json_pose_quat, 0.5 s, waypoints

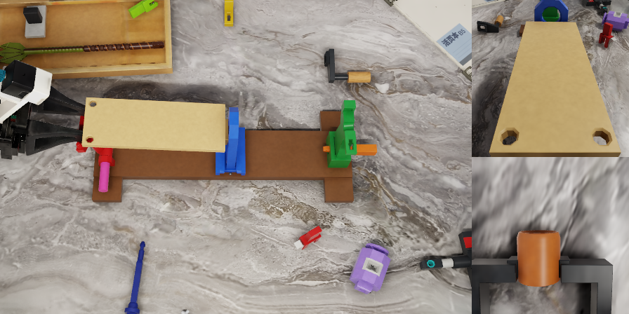R 169 -419 34, 0 -31 -95, -100 -9 3, 93. L 322 181 110, -1 -96 -29, -100 0 1, 28. Camera -4 -6 834, 36 -2 -93, 1 -100 3
{"right": {"position": [0.169, -0.419, 0.034], "rotation": [0.117, 0.731, -0.664, 0.105], "gripper": 0.093}, "left": {"position": [0.322, 0.181, 0.110], "rotation": [0.425, 0.568, -0.567, 0.420], "gripper": 0.028}}

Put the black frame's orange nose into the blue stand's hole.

{"right": {"position": [0.177, -0.423, 0.021], "rotation": [0.103, 0.735, -0.661, 0.112], "gripper": 0.094}, "left": {"position": [0.324, 0.178, 0.105], "rotation": [0.434, 0.563, -0.559, 0.426]}}
